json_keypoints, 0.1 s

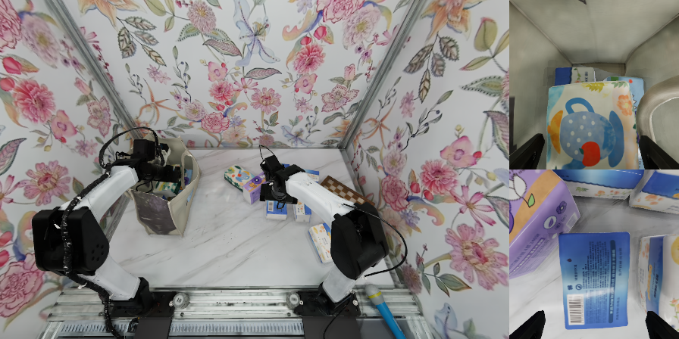R 348 -156 118, 31 -4 -95, -11 -99 1, 94. L 441 305 158, 55 0 -83, -8 -100 -5, 94. Camera -59 -61 793, 64 0 -77, 0 -100 0
{"right": {"points": [310.6, -150.9, 231.9, 354.4, -98.8, 117.7, 341.9, -212.6, 118.3]}, "left": {"points": [375.2, 305.3, 258.0, 436.8, 248.1, 155.2, 446.0, 361.4, 160.6]}}

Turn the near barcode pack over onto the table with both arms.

{"right": {"points": [310.7, -151.0, 231.9, 354.4, -98.4, 117.7, 341.9, -213.0, 118.3]}, "left": {"points": [374.2, 305.2, 258.7, 435.3, 247.5, 155.4, 444.3, 362.2, 160.9]}}
